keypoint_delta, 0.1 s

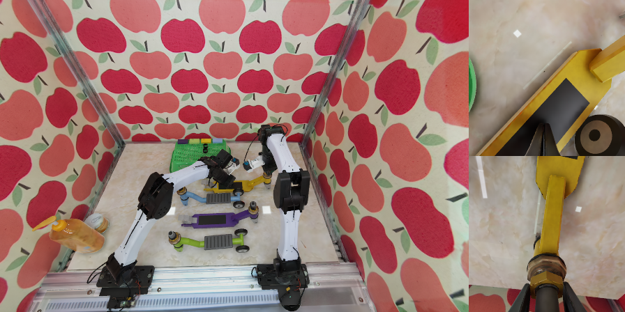R 176 738 550, 12 99 0, -21 2 98, 30. L 2 846 545, 44 88 17, 72 -23 -66, 0. Camera 879, 2 75 66, 100 -2 0

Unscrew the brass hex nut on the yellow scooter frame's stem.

R500503501510498478490502519 L495521495484508490484507489
